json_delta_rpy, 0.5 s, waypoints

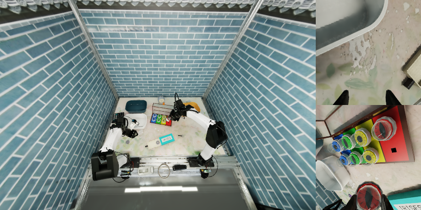R 348 -64 139, 19 49 -85, -49 -71 -51, 30. L 216 257 86, 20 -42 -89, -44 -85 30, 46. Camera -107 61 891, 63 -1 -77, -1 -100 1

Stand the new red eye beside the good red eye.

{"right": {"position": {"x": 7.3, "y": -6.4, "z": -9.4}, "rotation": {"roll": -17.9, "pitch": -9.4, "yaw": 4.2}, "grip": 0.21}, "left": {"position": {"x": -42.7, "y": 63.7, "z": -34.0}, "rotation": {"roll": 18.3, "pitch": 8.9, "yaw": -4.8}, "grip": 0.49}}
